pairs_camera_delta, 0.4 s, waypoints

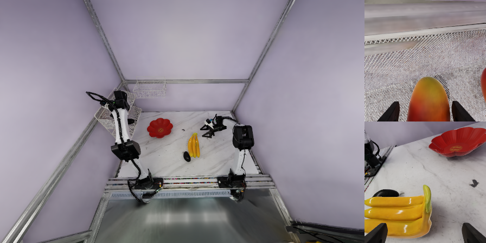R 178 94 890, -94 30 18, -3 -57 82, 83. L -472 -51 740, -68 19 70, 26 -84 48, 56. Camera 872, 0 -64 -77

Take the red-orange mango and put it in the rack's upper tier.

R: position x=+0 y=+0 z=+0 grip=+1 | L: position x=+9 y=-14 z=-22 rotation rx=+0.5 ry=-4.5 rz=+2.3 grip=+1
